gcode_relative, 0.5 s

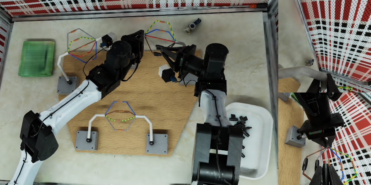R 472 -219 177, 56 81 -17, 52 -18 83, 10. L 555 -134 154, 86 -37 -35, 33 -11 94, 10. Camera 123 -238 942, 26 14 -95, 0 -99 -14

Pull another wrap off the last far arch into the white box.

T1 G91 G1 X-53.7 Y-47.6 Z-7.7 A-6.2 B7.3 C-10.3 S0.0
T2 G91 G1 X0.0 Y0.0 Z0.0 A0.0 B0.0 C0.0 S0.0
